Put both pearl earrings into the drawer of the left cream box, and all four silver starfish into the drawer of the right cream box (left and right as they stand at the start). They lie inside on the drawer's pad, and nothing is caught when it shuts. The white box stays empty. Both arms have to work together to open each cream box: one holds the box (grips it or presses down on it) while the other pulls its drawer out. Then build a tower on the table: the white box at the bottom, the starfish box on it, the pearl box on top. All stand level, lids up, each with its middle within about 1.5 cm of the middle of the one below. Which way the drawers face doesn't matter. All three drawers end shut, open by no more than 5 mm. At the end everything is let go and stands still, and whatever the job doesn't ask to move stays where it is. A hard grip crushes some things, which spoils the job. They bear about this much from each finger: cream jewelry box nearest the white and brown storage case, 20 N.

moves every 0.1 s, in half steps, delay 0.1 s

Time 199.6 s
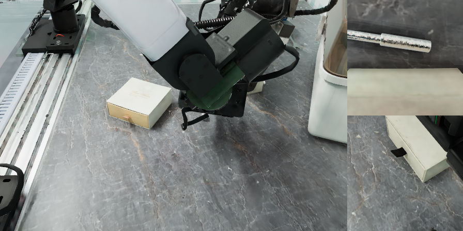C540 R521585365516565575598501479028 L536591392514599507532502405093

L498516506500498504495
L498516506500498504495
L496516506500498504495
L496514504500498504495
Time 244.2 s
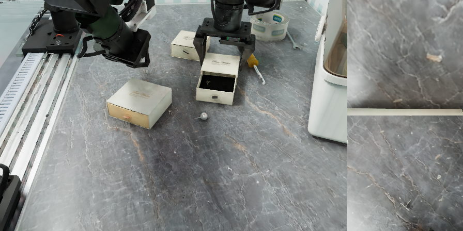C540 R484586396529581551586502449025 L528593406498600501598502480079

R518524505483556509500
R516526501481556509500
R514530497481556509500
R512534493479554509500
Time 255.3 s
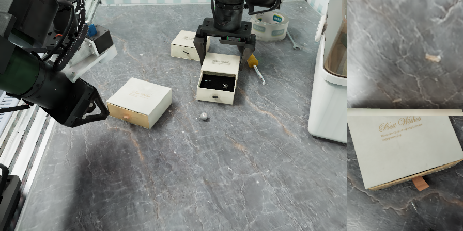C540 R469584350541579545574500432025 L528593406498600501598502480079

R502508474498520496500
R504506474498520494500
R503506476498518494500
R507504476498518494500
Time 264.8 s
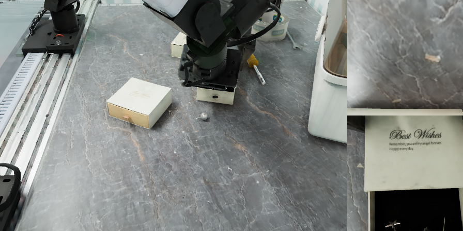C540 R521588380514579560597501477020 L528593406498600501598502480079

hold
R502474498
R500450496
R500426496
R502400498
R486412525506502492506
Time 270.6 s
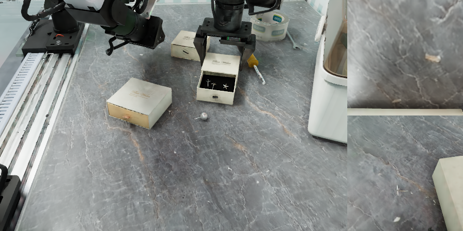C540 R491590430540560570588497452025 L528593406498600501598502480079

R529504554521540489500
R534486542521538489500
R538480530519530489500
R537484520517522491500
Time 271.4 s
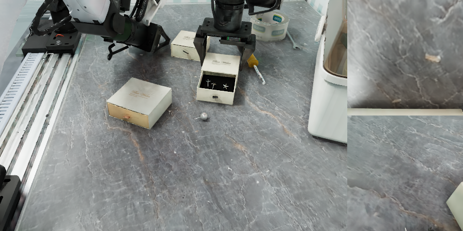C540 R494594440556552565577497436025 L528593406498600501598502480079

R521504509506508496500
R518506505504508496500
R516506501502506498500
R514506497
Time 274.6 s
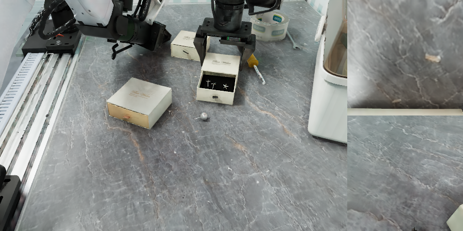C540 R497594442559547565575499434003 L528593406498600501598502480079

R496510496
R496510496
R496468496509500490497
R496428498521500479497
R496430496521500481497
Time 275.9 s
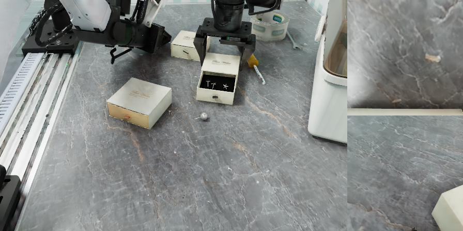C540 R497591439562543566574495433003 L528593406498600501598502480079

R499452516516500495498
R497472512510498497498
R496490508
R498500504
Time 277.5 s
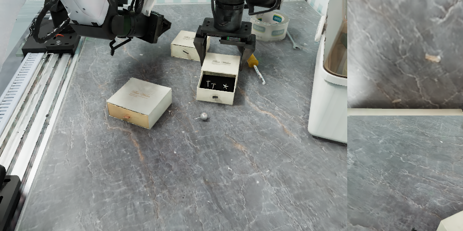C540 R497585440562537569575497434003 L528593406498600501598502480079

R497460414486486507498
R511468409483486509498
R520488403477486511498
R526512401473482512498
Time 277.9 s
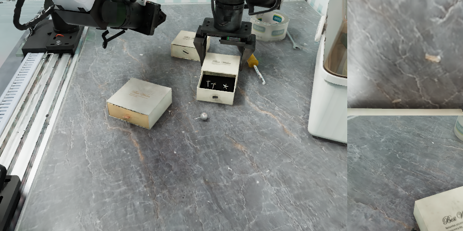C540 R496574427555542572580497440003 L528593406498600501598502480079

R526524401471480514498
R528530403469478514498
R528534403469476514498
R524534405469474514498
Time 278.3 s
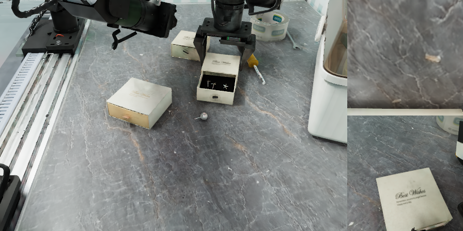C540 R502573415549550572584496446002 L528593406498600501598502480079

R522534403469474516498
R520536403469474518498
R518536403471472518498
R516538403471472518498
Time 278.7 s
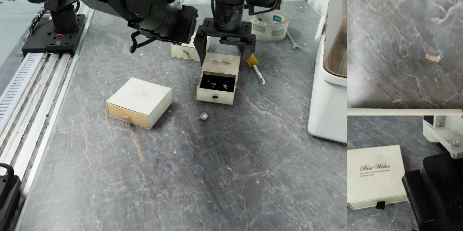C540 R511573400539560570589494455002 L528593406498600501598502480079

R521538409471472518498
R527534417473472518498
R534524426475472519498
R542532436477474519498
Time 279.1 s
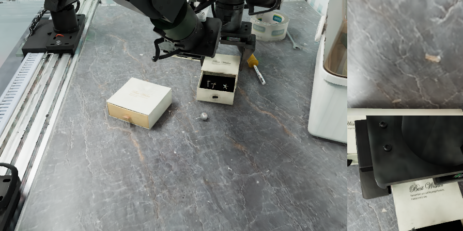C540 R519573387530569566593493465002 L528593406498600501598502480079

R540550442477474521498
R527566448476478525498
R515564453478480525498
R496550466485484521498
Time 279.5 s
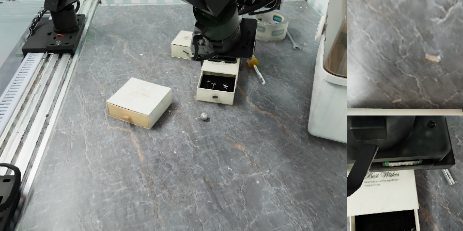C540 R529575381523574563596493472002 L528593406498600501598502480079

R483552481489490517498
R475556488493494518498
R476562493495496516498
R479564491495498516498
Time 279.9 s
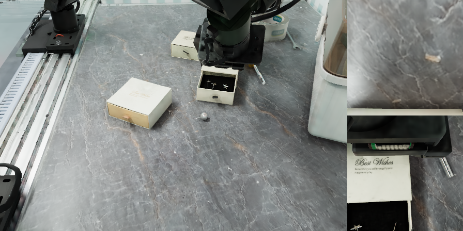C540 R530577380520577561597494476002 L528593406498600501598502480079

R479564491495498516498
R478562493495498514498
R478560493495498514498
R476560493495498514498
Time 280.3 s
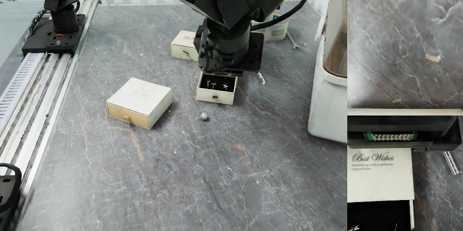C540 R530580380519577561597495476002 L528593406498600501598502480079

R476556495495498514498
R476552493495498514498
R476546493495498514498
R477544491495498514518
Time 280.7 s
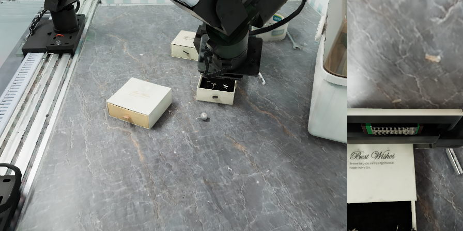C540 R530582380519577561597495477002 L528593406498600501598502480079

R477544491495498516518
R477544491495498516513
R479540491495498514500
R482526493497500510500
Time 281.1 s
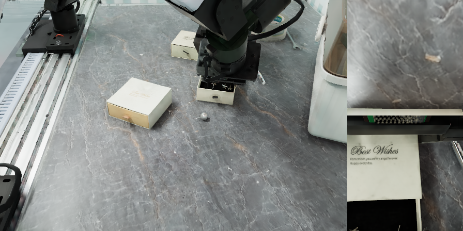C540 R529586380516578560597498477019 L528593406498600501598502480079

R490510495498500506500
R496500498
hold
hold
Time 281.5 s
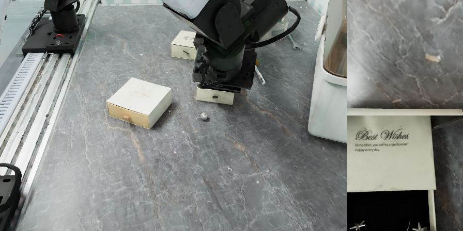C540 R527588379514579559597500478019 L528593406498600501598502480079

R502496500
R504496500
R504494502
R504494502
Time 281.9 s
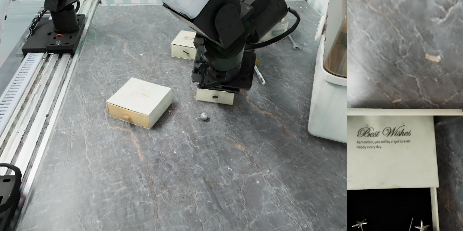C540 R527588379513580559597501478019 L528593406498600501598502480079

R506494502
R506494502
R506494502
R504496502
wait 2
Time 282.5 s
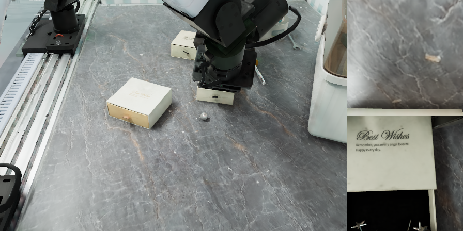C540 R527588379513579559597500478019 L528593406498600501598502480079

hold
R500474498
R500450496
R500428496
R500408494
R486426469514500495509
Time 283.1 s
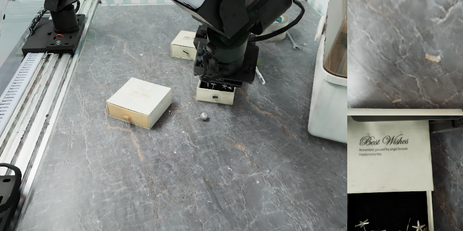C540 R527584379512580559597502478019 L528593406498600501598502480079

R473454444525500491509
R464504432528500494500
R476528440529500492500
R488528465527498488500
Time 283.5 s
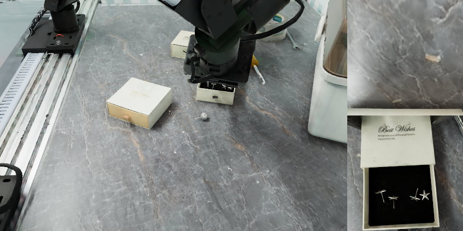C540 R522582369513574565597505475028 L528593406498600501598502480079

R497504488523496483500
R506494500519496481500
R510494503515496483500
R506506496513498487500
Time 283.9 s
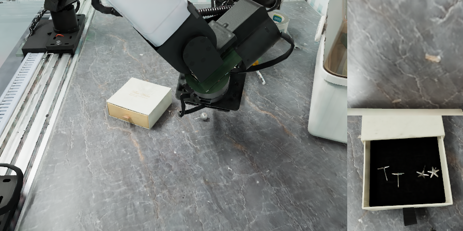C540 R520586368515569571597504476028 L528593406498600501598502480079

R502514492508498492500
R499522490506498494500
R498524492
R495526490
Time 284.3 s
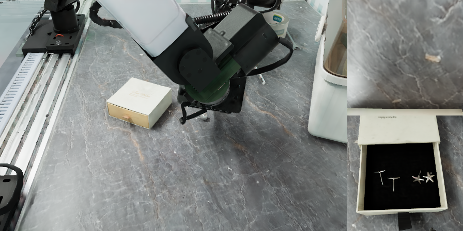C540 R521587368517566574597501477028 L528593406498600501598502480079

R495526490
R497524488
R497520490
R497516490
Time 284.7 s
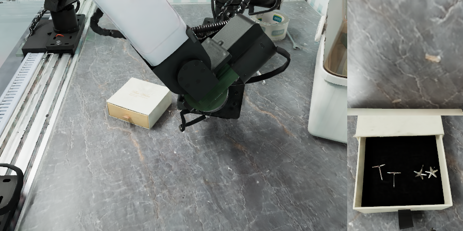C540 R521589368517565574597501477028 L528593406498600501598502480079

R495512490
R495512490
R493512490
R493512490
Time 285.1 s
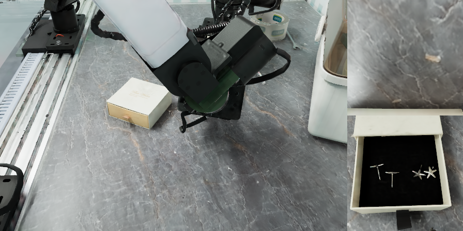C540 R521589368517565574597500477028 L528593406498600501598502480079

R494510492
R498504496
hold
hold
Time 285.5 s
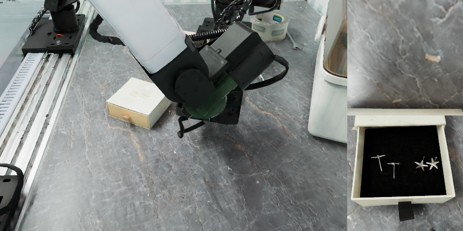C540 R521591367517565574597500478028 L528593406498600501598502480079

hold
hold
R505506520
R509512543
R514510563
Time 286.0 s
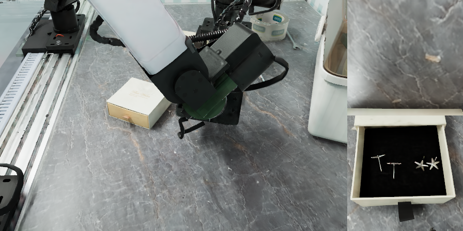C540 R521592367517565574598501478028 L528593406498600501598502480079

R523496580
R531482580502506494500
R534480570502508494500
R530480560502508494500
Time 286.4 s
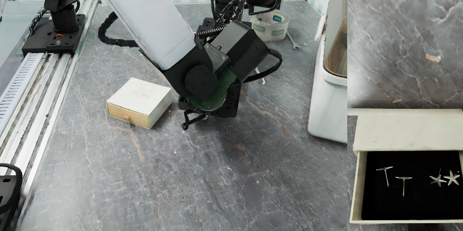C540 R521595378514566574598502480028 L528593406498600501598502480079

R527480544502506494500
R526480540502506494500
R524480537502506494500
R522484537502506496500
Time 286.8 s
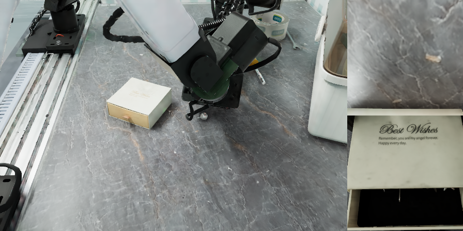C540 R524594382515565574598501479028 L528593406498600501598502480079

R518488535500506498500
R518488533
R516486533
R516486533
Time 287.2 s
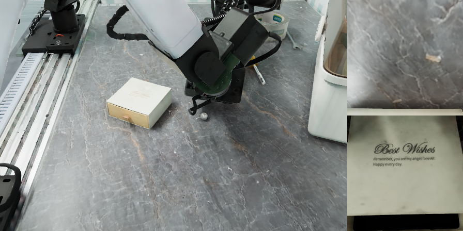C540 R524594385515565574598501479028 L528593406498600501598502480079

R514488527
R511488521
R509490517
R509490515
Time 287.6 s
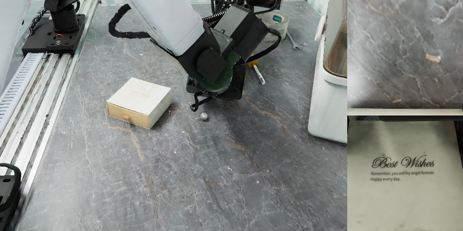C540 R525594387515565575598501479028 L528593406498600501598502480079

R509490515
R509488515
R507490512
R507490510
R506492508
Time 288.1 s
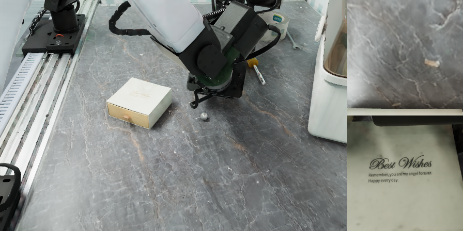C540 R526593388517566573597501477028 L529593407498600502598502481079

R504492506 L498500496
R504492504 L498500496
R502494504 L498500496
R502494504 L498500496
R502494504 L498500496
R502494504
R502494504
R502494504
R502494504
R502494504
R502494504
R502494504
R502494504
R502494504
R502494504
R502494504
R502496502
R497478480
R491460455
R486444435
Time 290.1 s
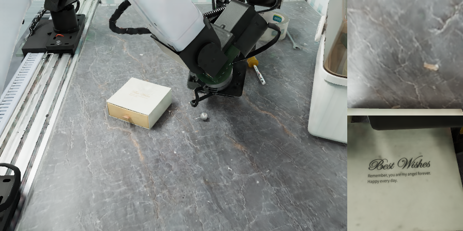C540 R526593388517566573597501476028 L529593408498600502598502481079

R479444421500506500500 L500470498
R473468410494514506500 L502440504
R462504406485520515500 L505412512
R460526401481526521500 L492400504504498496500
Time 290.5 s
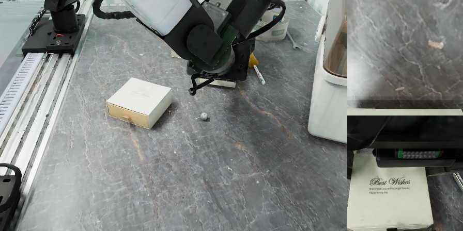C540 R525579382524560577596495474028 L528589404497600499598503479079

R462530394479532523500 L468402496506502498500
R466530392479534523500 L452408491506504500500
R466534392479536523500 L443418481506504498500
R466540394479534523500 L441430474504504494500
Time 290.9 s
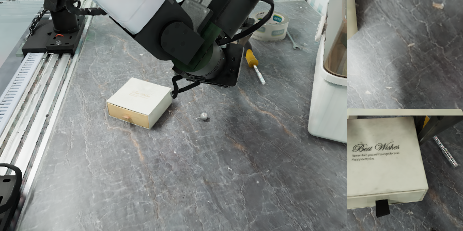C540 R523576373530561573593496464028 L523580400496600500597504476079

R464546394478534525500 L435442474504504494500
R462548394478534525500 L429460474506504496500
R460548393478534525500 L431472474506504498500
R458550393478534525500 L435480474506504496500
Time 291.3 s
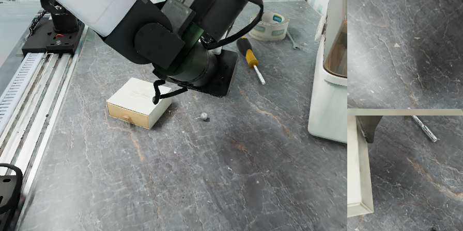C540 R520575362539564566587497451028 L511574391496600500595503469079

R460550395478534525500 L437486474504504496500
R460552399478532525500 L442486470502502494500
R458554405480530525500 L450486469500502492500
R459556419482524525500 L471486480501498490500
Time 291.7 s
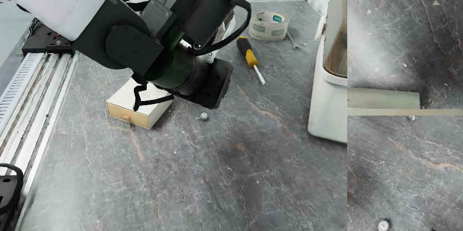C540 R519574353546567559581497441028 L498575383495600502593506463079

R460556426482522525500 L479488487501498490500
R462554432483522523500 L487490491501496490500
R460554431483520523500 L486490493500498492500
R460552433483520523500 L488490493500498492500
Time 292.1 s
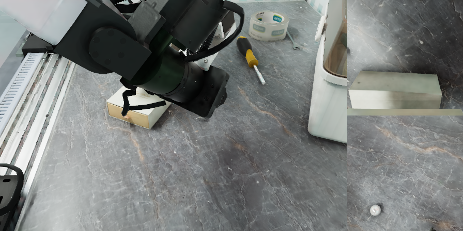C540 R518575349548568556577497437028 L493576380495600502592506461079

R462552436485518523500 L494488496500498492500
R462552440485516523500 L498486500500496492500
R461554442485514523500 L500486502498496492500
R461554446485514523500 L500486504500496492500
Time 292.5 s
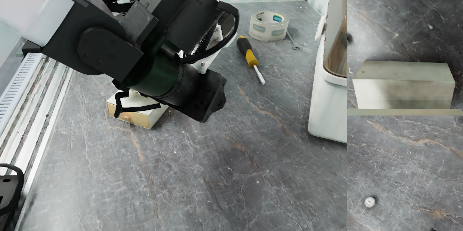C540 R517574346550569553575497434028 L489577377495600502591505460079

R461554446485514523500 L500486504500498492500
R461554446485514521500 L500484502500498492500
R461554448485512521500 L506484504500496492500
R463552452487512521500 L510482509500496492500
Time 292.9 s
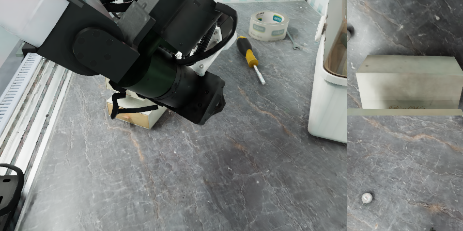C540 R517575345550569551573497432028 L487578375495600502591505459079

R465552454487510521500 L513482513500496492500
R465552456487510521500 L513482513500496492500
R465552456487510521500 L513482513500496492500
R468544464487508519500 L513480513500496492500
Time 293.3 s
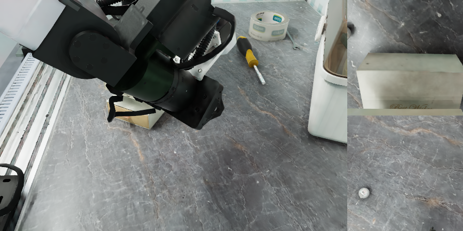C540 R516576343550571549572498430028 L487578375495600502591505459079

R475530476491504513500 L513482513500496492500
R485516487495502510500 L511490513502496494500
R490510493498500506500 L507498510
R496504498 L506504508
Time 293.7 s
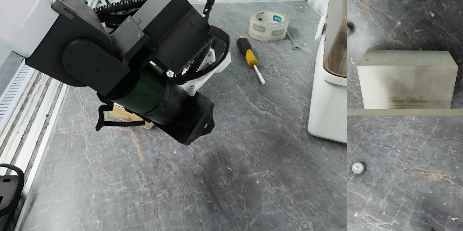C540 R512580339547576545570499429028 L487575375499600501591502459079

L504504506
L502504504
L500504504
L500504502
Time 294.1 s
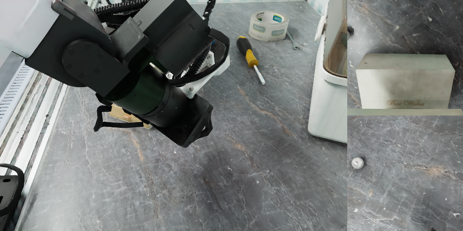C540 R512581339546577544570500428028 L488575376500600502592501460079

L498504502
L498504502
L498504500
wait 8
L500516500
L500526500
L500534500
L504532494
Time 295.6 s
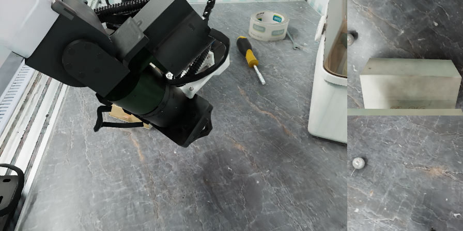C540 R512581339545577545570500429028 L487578378498600504592504460079

L509524490
L509520488494502496500
L507520490494502496500
L506520492
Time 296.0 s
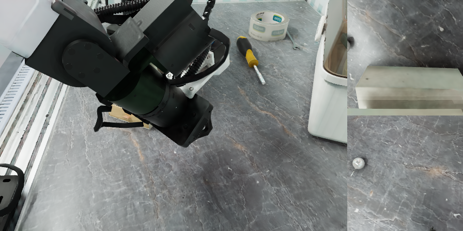C540 R512581339545577545570500429028 L487581378498600504592504460079

L507516490
L509510490
L507506490
L506504492
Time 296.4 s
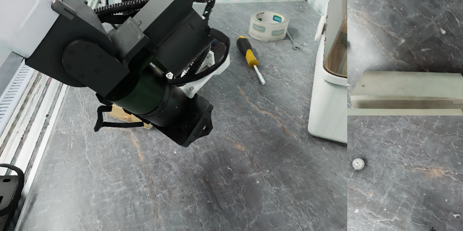C540 R512581339546577545570500429028 L487583377498600503592503460079

L504504494
L504504494498502500514
L504504494498502500513
L504504494498502500508
